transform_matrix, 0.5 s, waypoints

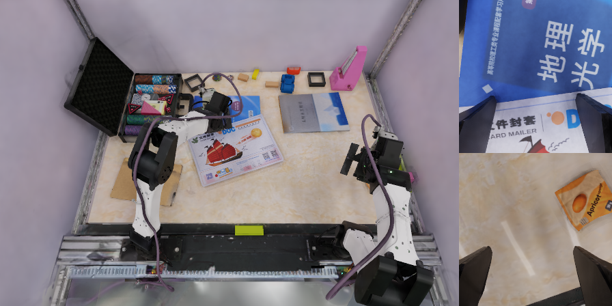R 220 -382 122, 58 -23 -78, -38 -93 0, 88. L 467 117 35, 63 12 -77, 21 -98 2, 88. Camera -158 27 953, 48 2 -88, 0 -100 -2
right matrix: 0.723 -0.377 0.579 0.220 -0.295 -0.926 -0.234 -0.382 0.625 -0.002 -0.781 0.122; gripper: 0.088
left matrix: 0.745 0.208 0.633 0.467 0.174 -0.978 0.116 0.117 0.643 0.024 -0.765 0.035; gripper: 0.088

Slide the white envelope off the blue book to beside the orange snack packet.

right matrix: 0.723 -0.377 0.579 0.220 -0.295 -0.926 -0.234 -0.382 0.624 -0.001 -0.781 0.122
left matrix: 0.818 0.180 0.546 0.407 0.144 -0.984 0.108 0.111 0.557 -0.010 -0.830 0.023
